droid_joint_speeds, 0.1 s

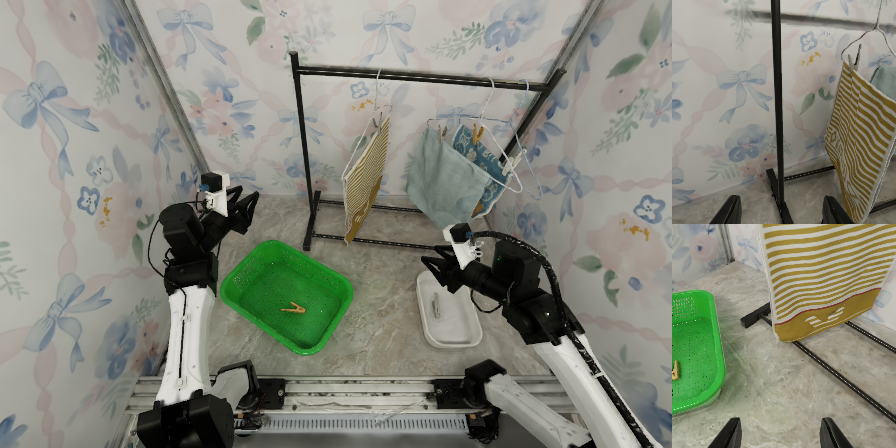R joints 19 45 57 -36 -17 -8, 247 -167 323, 72 56 -40, 62 -78 1, 44. L joints 14 62 62 0 39 -1, 361 286 413, 90 -43 -1, -43 -90 1, 43. Camera -119 76 893, 63 -1 -78, 0 -100 1

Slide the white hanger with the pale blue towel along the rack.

[-0.69, -0.07, 0.04, -0.08, -0.55, -0.18, 0.53, 0.00, 0.00, 0.00, 0.00, 0.00, 0.00, 0.53]
